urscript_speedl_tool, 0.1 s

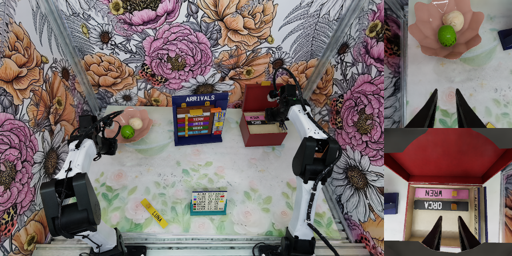R 393 746 707, -5 84 53, 99 -2 11, 29. L -327 744 523, 5 85 53, 99 1 -10, 29. Camera 887, 1 76 65, 100 -2 0

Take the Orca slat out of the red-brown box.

speedl(in_tool([-0.008, -0.010, -0.002, 0.04, -0.01, -0.04]), a=5) # right
rq_move(172) # right
speedl(in_tool([0.000, 0.000, 0.000, 0.00, 0.00, 0.00]), a=5) # left
rq_move(171) # left
